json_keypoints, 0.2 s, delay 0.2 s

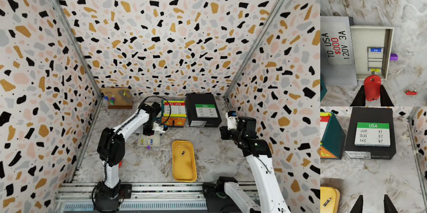R 269 -314 252, 71 0 -70, 0 -100 1, 30. L 307 113 125, 0 2 -100, -100 -1 0, 21. Camera -100 59 905, 63 -2 -78, -1 -100 2
{"right": {"points": [183.5, -313.6, 336.6, 268.8, -289.2, 252.1, 268.8, -339.2, 252.5]}, "left": {"points": [307.8, 111.2, 245.4, 286.8, 113.0, 125.4, 327.9, 113.5, 125.3]}}

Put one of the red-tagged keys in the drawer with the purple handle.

{"right": {"points": [183.5, -313.6, 336.8, 268.8, -289.1, 252.3, 268.9, -339.3, 252.7]}, "left": {"points": [309.8, 110.3, 245.5, 290.9, 111.1, 125.6, 327.9, 110.6, 125.4]}}
